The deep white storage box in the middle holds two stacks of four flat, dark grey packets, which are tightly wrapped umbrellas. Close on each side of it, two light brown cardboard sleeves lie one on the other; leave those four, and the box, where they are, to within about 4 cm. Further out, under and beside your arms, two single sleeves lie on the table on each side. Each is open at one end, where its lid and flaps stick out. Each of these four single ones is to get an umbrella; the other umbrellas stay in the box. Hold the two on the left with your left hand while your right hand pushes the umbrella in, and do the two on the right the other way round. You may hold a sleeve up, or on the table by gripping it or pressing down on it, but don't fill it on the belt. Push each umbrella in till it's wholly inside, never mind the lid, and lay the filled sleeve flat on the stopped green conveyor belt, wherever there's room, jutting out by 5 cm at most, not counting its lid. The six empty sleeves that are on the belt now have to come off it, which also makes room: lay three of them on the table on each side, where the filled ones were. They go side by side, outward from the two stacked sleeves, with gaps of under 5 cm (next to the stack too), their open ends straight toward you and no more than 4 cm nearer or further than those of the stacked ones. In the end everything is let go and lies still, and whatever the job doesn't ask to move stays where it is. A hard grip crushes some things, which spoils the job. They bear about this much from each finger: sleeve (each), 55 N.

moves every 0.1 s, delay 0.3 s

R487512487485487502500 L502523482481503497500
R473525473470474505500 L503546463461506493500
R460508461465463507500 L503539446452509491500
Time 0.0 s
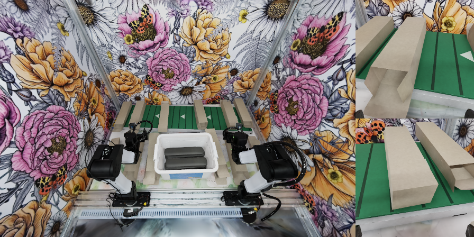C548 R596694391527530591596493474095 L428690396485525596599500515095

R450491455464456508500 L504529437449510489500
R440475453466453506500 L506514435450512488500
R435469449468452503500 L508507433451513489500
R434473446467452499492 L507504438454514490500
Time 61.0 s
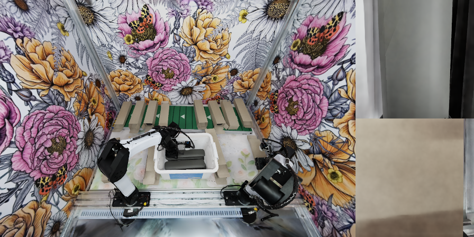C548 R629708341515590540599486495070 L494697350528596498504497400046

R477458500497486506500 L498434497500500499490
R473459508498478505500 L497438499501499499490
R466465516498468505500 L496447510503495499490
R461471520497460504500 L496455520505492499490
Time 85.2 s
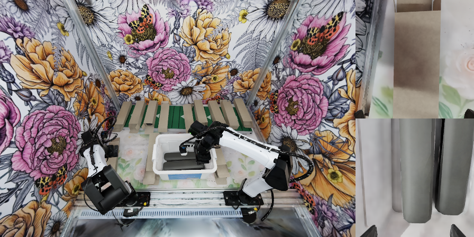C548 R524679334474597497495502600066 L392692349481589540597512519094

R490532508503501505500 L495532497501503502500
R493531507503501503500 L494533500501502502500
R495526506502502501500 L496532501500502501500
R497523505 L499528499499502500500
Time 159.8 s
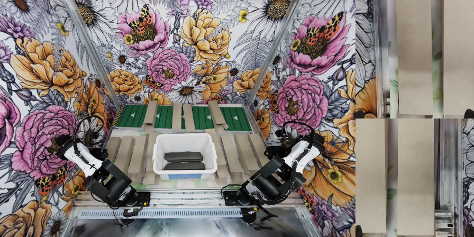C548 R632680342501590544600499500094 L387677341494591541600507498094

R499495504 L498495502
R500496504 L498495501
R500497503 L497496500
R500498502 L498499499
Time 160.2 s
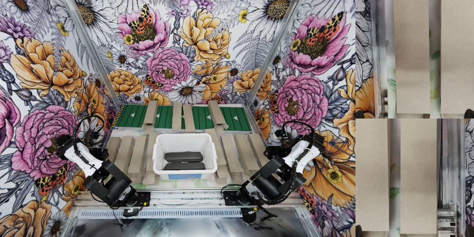C548 R631680342500590544600501500094 L388677341495591541600506499094

hold
hold
hold
hold
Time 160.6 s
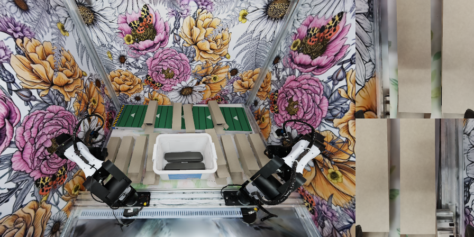C548 R631678343500590544600500499094 L387676341493591540600507500094

hold
hold
hold
hold
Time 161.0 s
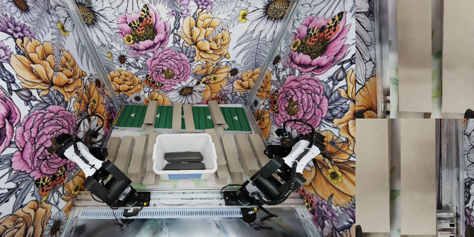C548 R631678343500589545600501499094 L387676341493591540600508500094

hold
hold
hold
hold
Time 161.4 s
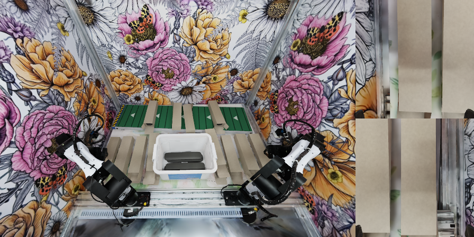C548 R631678343499589545600501499094 L387676341493591540600508500094

hold
hold
hold
hold
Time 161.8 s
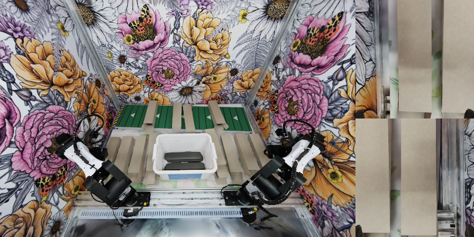C548 R631679343499589545600501499094 L387676341493591540600508500094

done
